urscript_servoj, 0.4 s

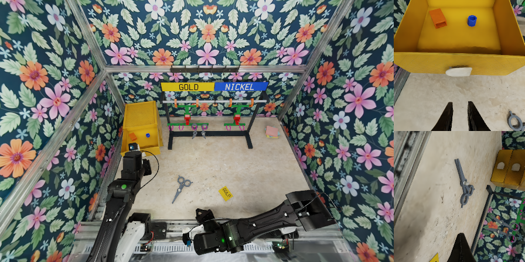R joints 102 92 49 -18 51 -37, 61 55 102, 69 46 -56, 46 33 83, 0. L joints -4 42 44 -43 -12 -11, 250 322 207, 75 16 -64, 21 -98 0, 16. Camera -117 68 886, 63 -1 -77, -1 -100 0
servoj([1.7768, 1.6098, 0.8636, -0.3184, 0.8832, -0.6443]) # right
rq_move(255) # right
servoj([-0.0773, 0.7331, 0.7669, -0.7427, -0.2034, -0.1914]) # left
rq_move(208) # left

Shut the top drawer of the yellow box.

servoj([-0.0404, 0.8096, 0.7590, -0.6530, -0.1794, -0.1653]) # left
rq_move(209) # left
